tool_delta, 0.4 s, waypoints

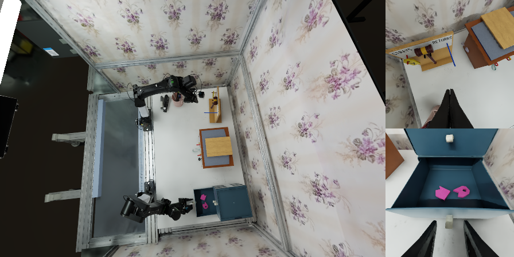R -12 1231 -223, 85 52 11, 13 -1 -99, 44. L 22 992 476, 58 79 -19, -30 0 -95, 0. Camera 1279, 0 96 27, 100 0 0

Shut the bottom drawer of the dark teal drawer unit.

R519499535500499501499 L500500500500500500500
